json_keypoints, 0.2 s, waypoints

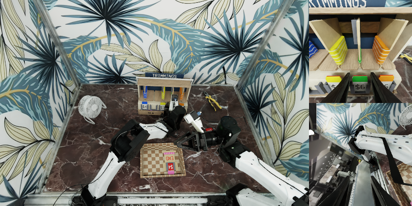R 160 -49 284, -18 98 -1, 55 9 -83, 43. L 497 -69 100, 96 -6 -26, -6 -100 1, 44. Camera -115 58 879, 62 -2 -78, -1 -100 2
{"right": {"points": [182.1, -166.5, 285.8, 143.3, -51.3, 310.5, 177.7, -45.7, 258.2]}, "left": {"points": [381.1, -61.4, 131.4, 494.7, -101.0, 100.3, 498.8, -36.9, 100.0]}}

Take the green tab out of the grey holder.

{"right": {"points": [182.1, -166.5, 286.0, 143.2, -51.4, 310.8, 177.8, -45.7, 258.4]}, "left": {"points": [381.1, -61.4, 131.4, 494.8, -98.6, 100.3, 498.6, -39.4, 100.0]}}
